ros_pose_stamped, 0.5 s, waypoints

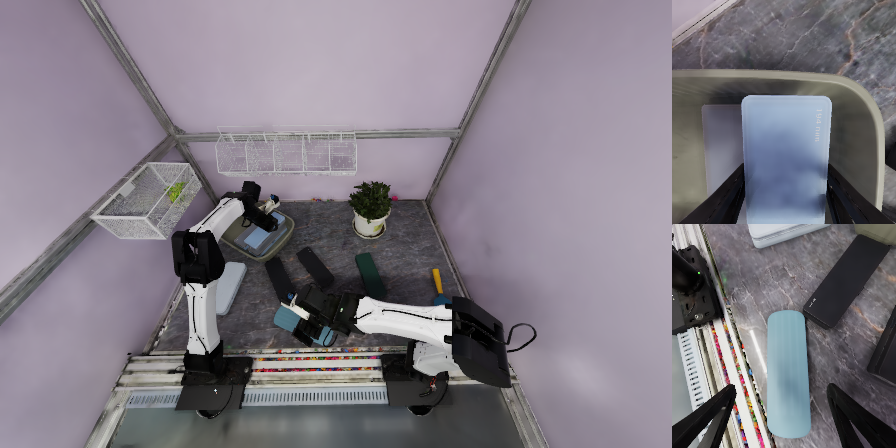R 124 40 105, 14 56 -82, 92 -39 -11, 89. L 529 232 85, 31 -17 -94, -54 -84 -3, 68. Camera -54 -63 794, 63 -1 -77, -2 -100 0
right_pose: {position: {x: 0.1242, y: 0.0397, z: 0.1048}, orientation: {x: -0.803, y: -0.514, z: -0.219, w: 0.207}}
right_gripper: {position: 0.0891}
left_pose: {position: {x: 0.5292, y: 0.2323, z: 0.0853}, orientation: {x: 0.944, y: -0.278, z: 0.175, w: 0.038}}
left_gripper: {position: 0.0677}

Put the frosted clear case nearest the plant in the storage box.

right_pose: {position: {x: 0.1220, y: 0.0286, z: 0.0797}, orientation: {x: -0.803, y: -0.541, z: -0.206, w: 0.144}}
right_gripper: {position: 0.0894}
left_pose: {position: {x: 0.5217, y: 0.2348, z: 0.0574}, orientation: {x: 0.950, y: -0.274, z: 0.143, w: 0.047}}
left_gripper: {position: 0.0269}
